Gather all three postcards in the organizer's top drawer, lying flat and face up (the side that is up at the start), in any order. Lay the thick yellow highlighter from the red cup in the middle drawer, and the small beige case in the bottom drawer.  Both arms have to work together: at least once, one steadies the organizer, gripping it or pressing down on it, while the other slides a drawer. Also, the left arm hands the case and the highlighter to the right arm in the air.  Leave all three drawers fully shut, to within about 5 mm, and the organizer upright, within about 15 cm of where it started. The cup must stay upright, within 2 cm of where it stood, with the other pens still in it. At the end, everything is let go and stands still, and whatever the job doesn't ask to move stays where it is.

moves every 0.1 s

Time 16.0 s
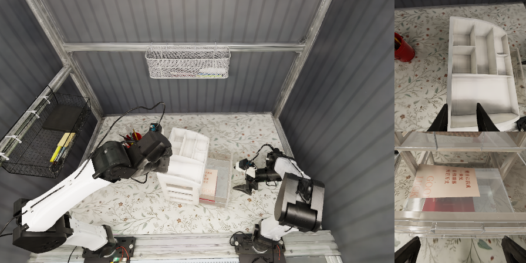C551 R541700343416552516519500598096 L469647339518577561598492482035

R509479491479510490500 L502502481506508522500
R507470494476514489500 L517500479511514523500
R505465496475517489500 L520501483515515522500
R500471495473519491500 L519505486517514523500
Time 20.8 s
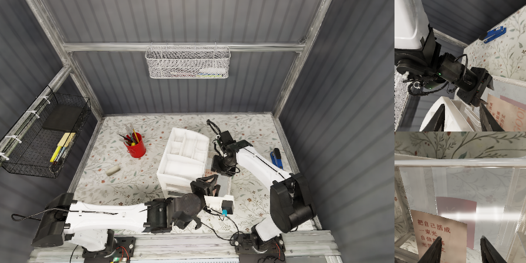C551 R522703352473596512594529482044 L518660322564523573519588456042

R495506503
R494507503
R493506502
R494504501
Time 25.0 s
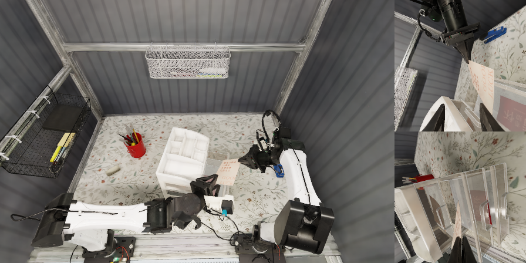C551 R544675351431566529556574463000 L518660322564522573519588456042

R509466492495519517500
R509470495497517514500
R506476496498512511500
R502481496500508509500
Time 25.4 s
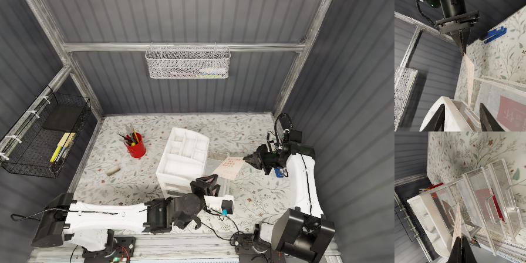C551 R548670350431561538541577450000 L518660322564522573519588456042

R502483497501507507500
R503482497502507506500
R504483497502507506500
R502485497502505505500
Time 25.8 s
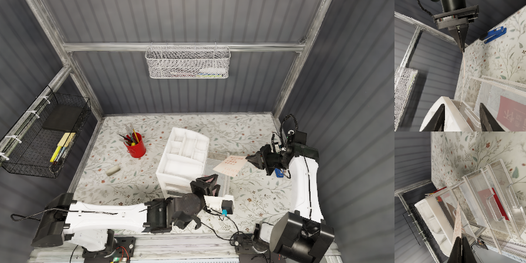C551 R551668349432560543534577446000 L518660322564522573519588456042

R499487498503502504500
R496488497503500504500
R496489497504499503500
R496489497504499503500
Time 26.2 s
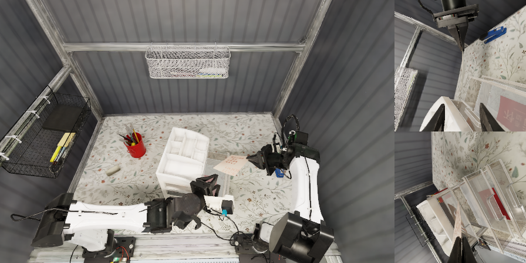C551 R551668349432559544532577445000 L518660322564522573519588456042

R496489497504499503500
R497490498503499502500
R498493499502499502500
R499496500
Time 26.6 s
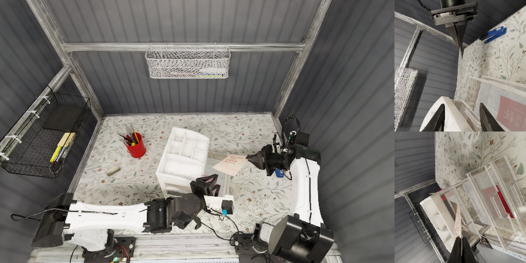C551 R550666349431557544530579446000 L518660322564522573519588456043

R500497501
R500498501
R501498501
R501498501
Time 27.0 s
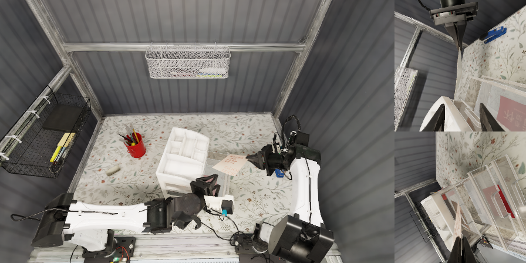C551 R550666348430556544530579446000 L518660322564522573519588456043

R501498501
R501499502
hold
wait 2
L508502509499501508500
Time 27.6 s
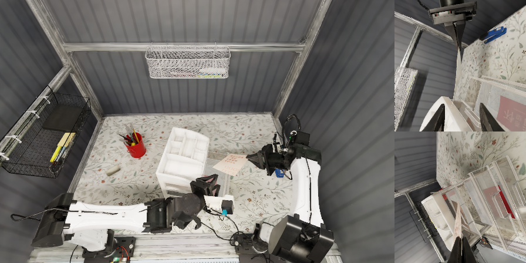C551 R550665349430556545530579447000 L518660322564522573519588456043

L515504518499503516500
L522504526499503517500
L523514528499503517500
L522527525499502515500
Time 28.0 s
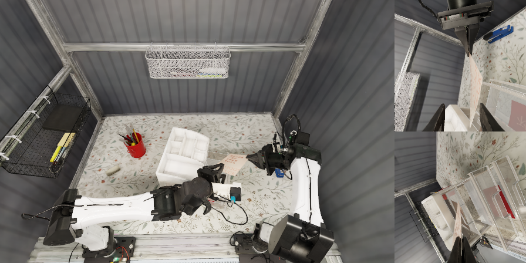C551 R550665349430556545530579447000 L524654331563526573514589456043

L522530523499502511500
L515525515499501508460
L507518508499500506460
L504510503499500504478
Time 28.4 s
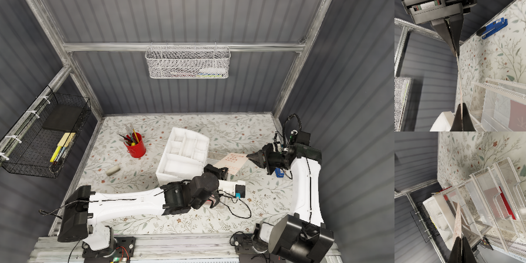C551 R550665349430556546530580448000 L528661334562532572507589454001

R500502498 L502503504
R500502498 L502503504
R500502498 L502503504
R500502498499500499530 L502503504
R500502498499500499530 L502503504
R509492490501498499519 L502504503
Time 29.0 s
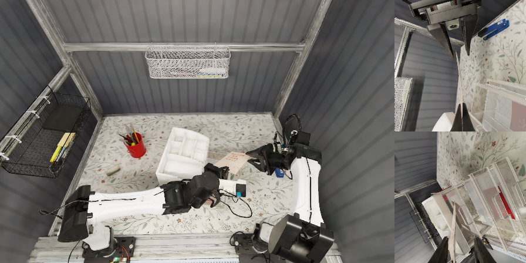C551 R550665349431556545530579447029 L528659335562531572508589454001

R517483482503496499500 L501508503
R518479482504495500500 L500510502
R504488487508490499540 L488503491501498508500
R490499493510485499540 L477495480502497512500
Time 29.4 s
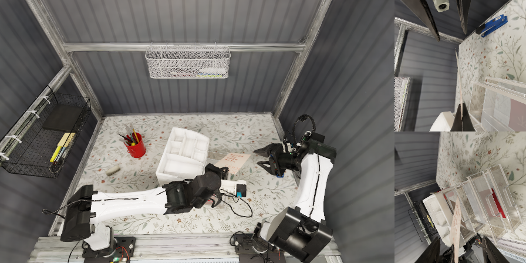C551 R557661346432557546536580452058 L527663335559535573504589454001

R485504498511485499540 L471490475503497514500
R485507500511484499528 L469478466503499513500
R485509500512484499518 L467471465504499512500
R486508501511485499505 L469474469503499511500
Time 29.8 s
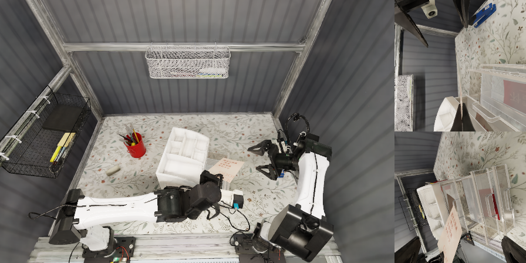C551 R554663345429556542544582465096 L521659327554540574493590456001

R486508501512485498500 L467479469503499512500
R486508502512484498500 L466483468502498513500
R487508501511486499500 L468485470502498513500
R487509501512485499500 L469481468502499512500
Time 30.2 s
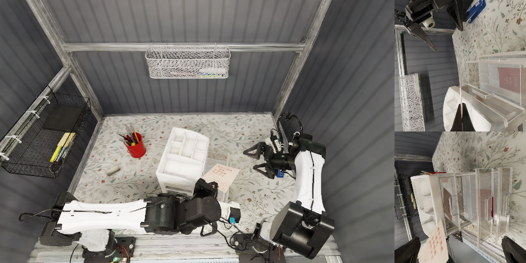C551 R551666345425556536553583482096 L515653315549545574481589459001

R486510501512484498500 L468479468503500511500
R487508501511485499500 L471481471503500510500
R485509501513484498500 L479488481502500506500
R484511501514483498500 L487493492501500503500
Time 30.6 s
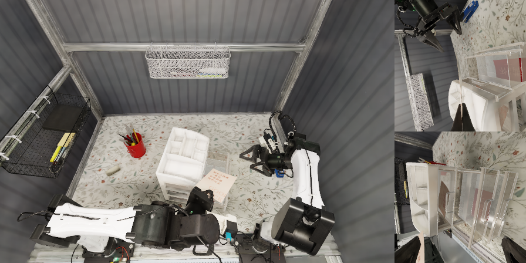C551 R548669346423556530559581500096 L511647307548547574473588461001

R482511501516481497500 L491498498
R482511502518481497500 L493497498
R482511502519481498500 L494496498
R482510501520481498500 L494496498
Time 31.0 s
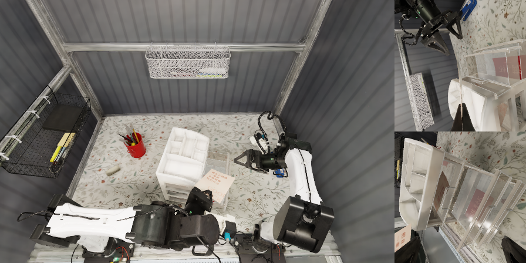C551 R543672346421556524561576525096 L510648307547548574472588461001

R482509502521482498500 L494496498
R481508502521482499500 L494496498
R480508502522483499500 L495496498
R480506502523483500500 L495495498
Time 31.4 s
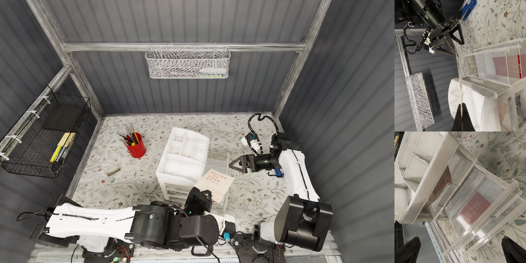C551 R538676346419555520557566549096 L509647307547548574472588461001

R480505502524484500500 L496496499
R481502502525484501500 L498498500
R480501501526485501500
R480501501526485502500 L500502500
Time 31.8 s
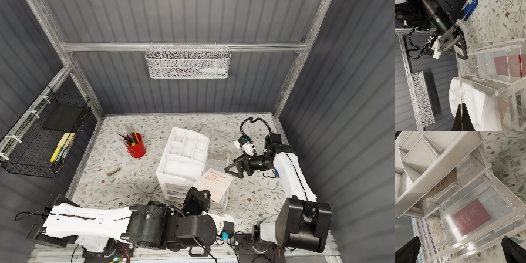C551 R533679346418554519550551570096 L508646307547547574473588461000

R480501501526485502500 L501502499
R480500502526485502500 L501502499
R480500502526485502500 L501502500
R480500501526485502500 L501502500
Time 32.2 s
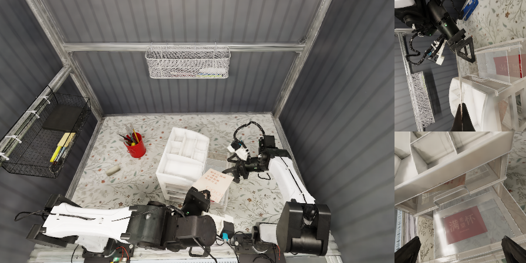C551 R529681346416551519541535585096 L508646306547547574473588461000

R481500500525486502500 L501502500
R483499500523488503500 L501502500
R485498500520489503500 L501502500
R489496500514492503500 L501502500
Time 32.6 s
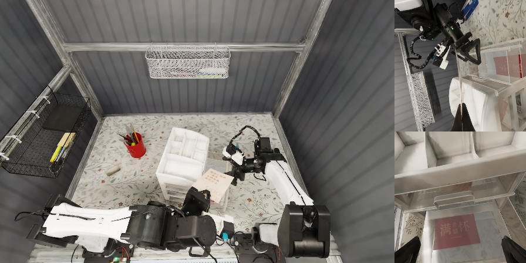C551 R524683347415548520529513595096 L508646306547547574473588461000

R489497499511493503500
R489500497509494503500
R488502495508493503500
R489501494507494503500
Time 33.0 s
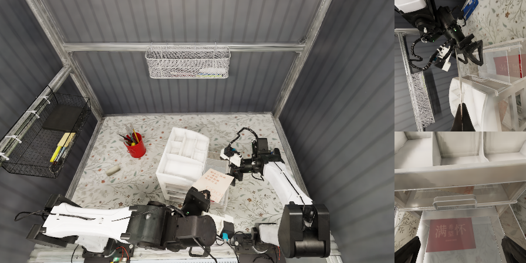C551 R522684347414547519525505597096 L508646306547547574473588461000

R491498496505495503500
R493497496503496503500
R494497496502497503500
R495497496501498503500
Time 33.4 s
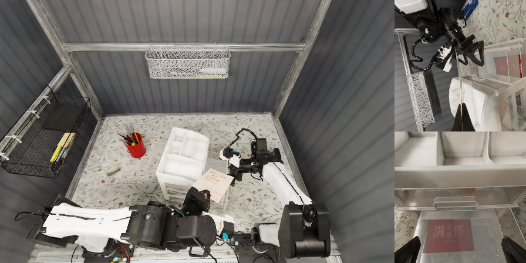C551 R522684347414547519523502597096 L508646306547547574473588461000

R495497496500498504500
R495497495500498504500
R496497495500498503500
R497498496
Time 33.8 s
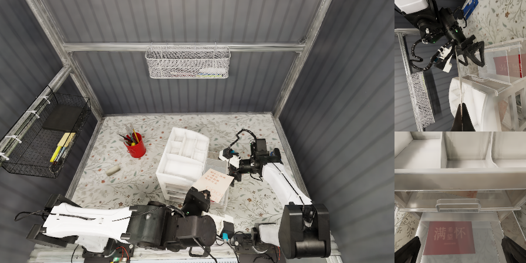C551 R521683346413545518521501598096 L508646306547547574473588461000

R498498498
hold
hold
hold
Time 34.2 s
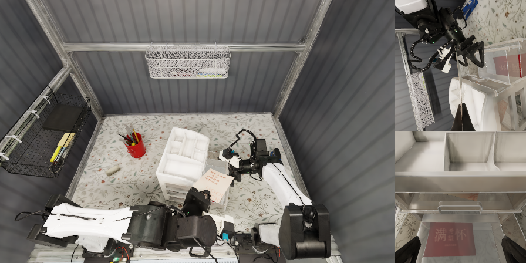C551 R520683346412544518520501598096 L508647306547547574473588461000

hold
R490504505497503494500
R482507509496505489500
R479508513496506485500
R485505516499506488500
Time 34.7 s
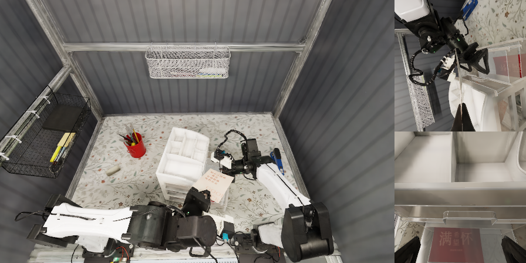C551 R513685344415551513518504598096 L508647306547547574473588461000

R490501518501506492500
R492502516502504495500
R492502513502503497500
R492500512502502498500
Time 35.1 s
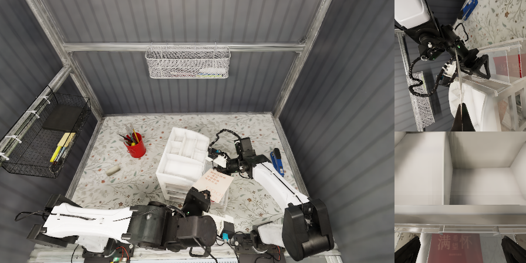C551 R510686346417554514519504598096 L508647306547547574473588461000

R493499512502502498500
R493500511502501498500
R492499511503501498500
R494498512503501498500
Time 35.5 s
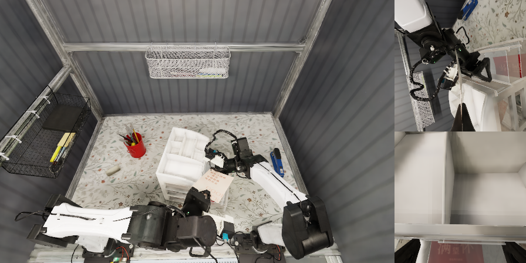C551 R507686345417554513518505598096 L508647306547547574473588461000

R496497511503502498500
R498497511503502498500
R498497511503502499500
R499497510503501499500
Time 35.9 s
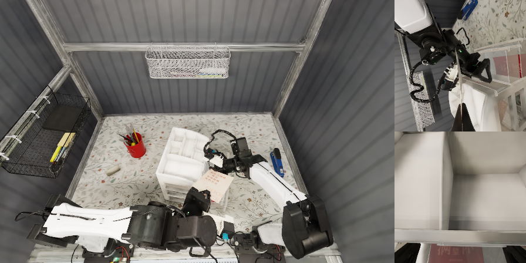C551 R507687346417555513519505598096 L508647306547547574473588461000

R499497510504501499500
R499497510504501499500
R499497507503501499500
R499497505
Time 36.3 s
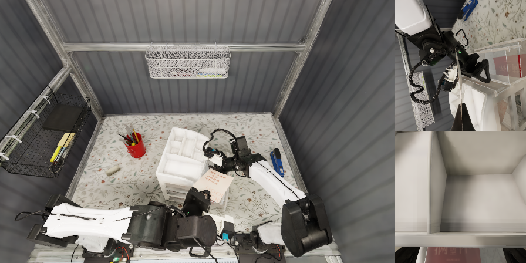C551 R507687347418556514520504598096 L508647306547547574473588461000

R499497503
R499497503
R500498502
R500498502
